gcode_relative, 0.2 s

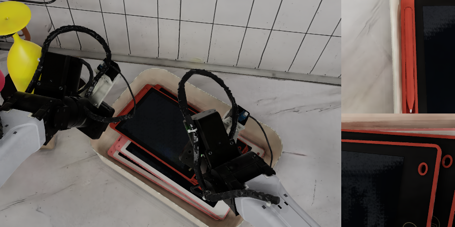R 490 -7 53, 54 16 -82, -31 -87 -38, 43. L 542 209 76, 50 -28 -82, -48 -88 1, 3. Camera 160 24 766, 50 6 -86, 13 -99 1

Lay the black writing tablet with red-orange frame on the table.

T1 G91 G1 X0.6 Y0.9 Z-0.4 A2.0 B4.9 C0.9 S44.1
T2 G91 G1 X0.0 Y0.0 Z0.0 A0.0 B0.0 C0.0 S0.0
